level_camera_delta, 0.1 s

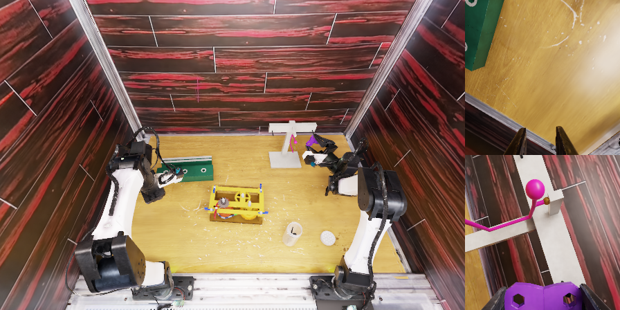R 339 699 641, -51 -9 86, 29 -95 7, 64. L -276 702 391, -1 98 19, 51 16 -84, 23. Camera 885, -1 77 63, 100 1 0

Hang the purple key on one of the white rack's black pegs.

R503498504501502499459 L500500500500500500501
